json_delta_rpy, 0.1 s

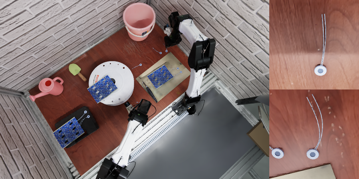R 389 -482 73, 1 3 -100, -33 -94 -3, 36. L 133 28 72, 1 3 -100, -4 -100 -3, 36. Camera 145 41 918, 17 -14 -98, -63 -78 0

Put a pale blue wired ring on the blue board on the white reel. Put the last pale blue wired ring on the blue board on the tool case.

{"right": {"position": {"x": 0.2, "y": 0.0, "z": -2.5}, "rotation": {"roll": 0.0, "pitch": 0.1, "yaw": -0.2}}, "left": {"position": {"x": -0.2, "y": -0.1, "z": -3.0}}}
